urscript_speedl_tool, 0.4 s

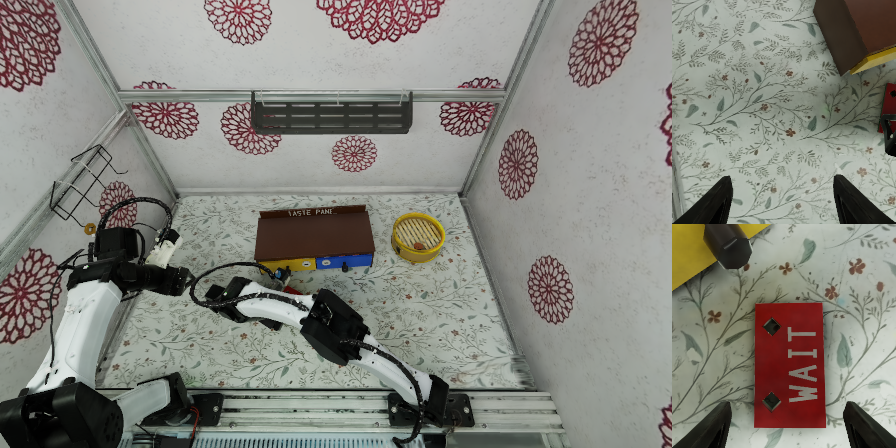R -184 853 396, 24 87 44, 86 2 -51, 78. L -417 703 413, 15 85 50, 96 0 -27, 72. Camera 894, -1 77 64, 100 1 0

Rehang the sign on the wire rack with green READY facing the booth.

speedl(in_tool([-0.005, -0.001, 0.026, 0.00, 0.00, 0.00]), a=5) # right
rq_move(39) # right
speedl(in_tool([0.000, 0.000, 0.000, 0.00, 0.00, 0.00]), a=5) # left
rq_move(55) # left
